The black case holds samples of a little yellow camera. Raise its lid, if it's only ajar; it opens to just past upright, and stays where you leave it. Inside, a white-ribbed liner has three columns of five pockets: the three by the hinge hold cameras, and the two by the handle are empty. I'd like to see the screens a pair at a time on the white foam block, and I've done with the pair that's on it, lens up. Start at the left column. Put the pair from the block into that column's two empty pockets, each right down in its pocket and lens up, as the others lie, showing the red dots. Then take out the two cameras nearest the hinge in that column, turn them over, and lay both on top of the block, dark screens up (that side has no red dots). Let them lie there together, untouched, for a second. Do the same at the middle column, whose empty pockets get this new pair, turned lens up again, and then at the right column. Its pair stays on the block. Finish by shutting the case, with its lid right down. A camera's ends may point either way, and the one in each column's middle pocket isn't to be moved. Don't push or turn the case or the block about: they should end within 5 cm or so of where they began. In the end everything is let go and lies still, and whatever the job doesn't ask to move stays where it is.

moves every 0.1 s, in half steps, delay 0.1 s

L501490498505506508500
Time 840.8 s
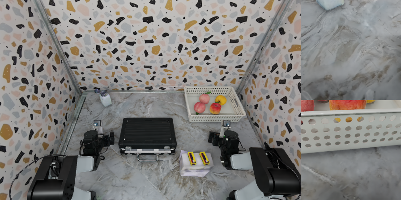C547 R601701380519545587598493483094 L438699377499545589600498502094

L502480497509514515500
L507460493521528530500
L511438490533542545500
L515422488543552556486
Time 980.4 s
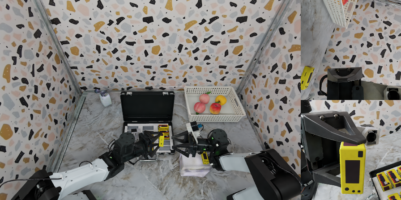C547 R526667344400500507506534594059 L515667348581524553504406535059

R445484520500508504500
R457486523501510503500
R469490523501512503500
R482492522501510503500
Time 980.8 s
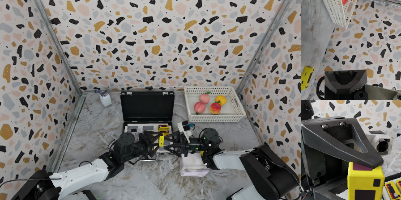C547 R517666343400499505504535594059 L515667348581524553504406535059

R487496520499510502500
R492494516502508501500
R496492514502506501500
R497492512503506502500
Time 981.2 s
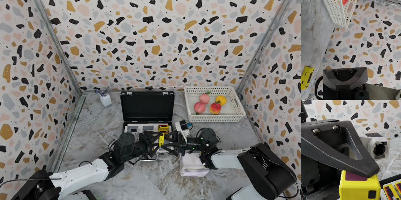C547 R515666344400499507506536593059 L515667348581524553504406535059

R497492512
R498494511
R498492511
R499494509502504501460
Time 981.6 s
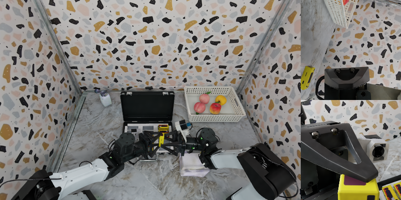C547 R515666345400498508507535593059 L515667348581524553505407535059

R498494506502502501460
R501498503500502500474
R499498497500498500490
R499498497500498500491
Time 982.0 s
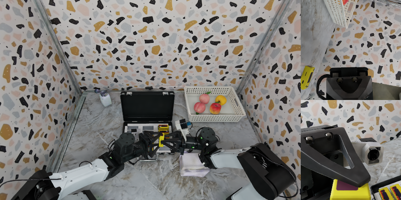C547 R515665346401498510509535593024 L515667348581524553504407535059

R499498497500498500491
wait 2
L499502502500500500536
L499502502500500500536
L500502500500502500525
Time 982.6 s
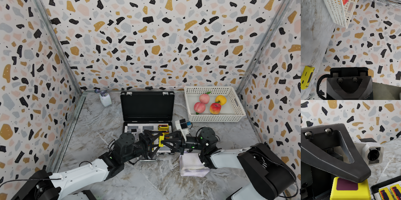C547 R515665346401498510509535593024 L515667348581524553504407535081

L503502499
L503502499
hold
R518504497498502496490 L494500498
R535506496496504495490 L486498496
R551512494485514479490 L470496491
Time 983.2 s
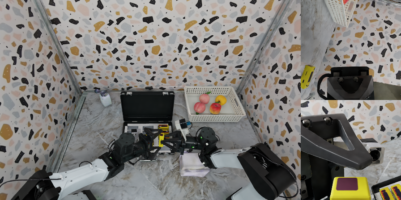C547 R515665346400498509508536593024 L515667348582524552505407536093

R562524492474524462490 L455490488
R562540487462530448490 L439490488501506498500
R562564492450538437490 L429496488499516497500
R561586501439544428490 L431506494496528495500
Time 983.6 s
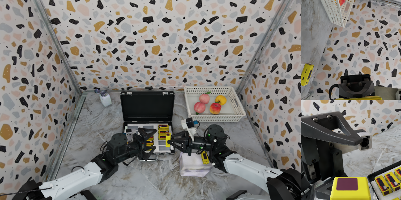C547 R523661344402511518521539590024 L507665347582521553502406534093

R567596500435546423490 L442510491495542492500
R571596493434546420490 L459510483495550490500
R573590482436546422490 L469506478496554488500
R575582479441546422490 L478496474500554486500
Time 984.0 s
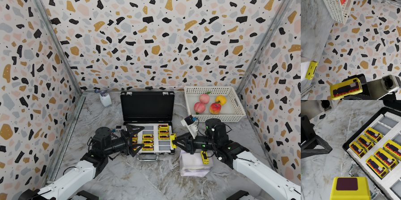C547 R530667346417546530552549570024 L494667351588520544503407537093

R579578479441546422490 L480486480505550484500
R583576481441548422490 L484474485510544485500
R585570478442548423490 L483470489511540486500
R584564475446546425490 L484472492510534488500
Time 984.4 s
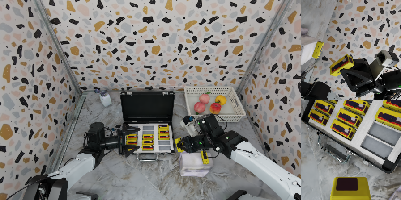C547 R537675344444578527579541545024 L490669350595515526504408540094

R583558474448544429490 L483478494507530488500
R577554475454542435490 L486486491504524490500
R573550475459538441490 L489488491502520494500
R564548474466532450490 L493488493500514496500
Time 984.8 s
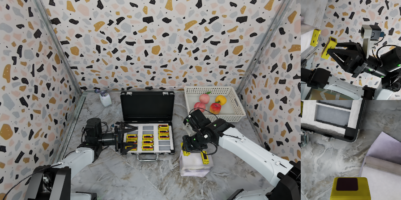C547 R545682343475596514595522520024 L487667350598510515504407535094

R557544477471526456490 L495490497499510497500
R545540481479520466490 L497494498498506496500
R533536485486514474490 L497496498
R524522489490508482490 L497494501
